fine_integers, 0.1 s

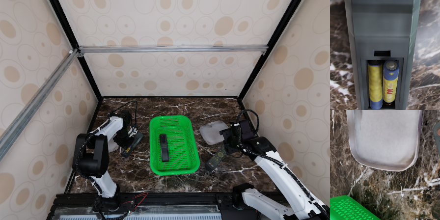R 253 -255 191, 58 4 -81, -77 -29 -57, 72. L 273 283 72, -10 5 -99, -49 -87 1, 6. Camera -129 65 881, 65 -1 -76, -1 -100 1
25321,-25540,19070,-21534,15741,-6599,7204,27323,28272,7154,-30139,7875,1642,598

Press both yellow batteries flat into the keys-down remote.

25326,-25526,19078,-21541,15723,-6594,7198,27986,28224,7365,-30159,8013,908,532
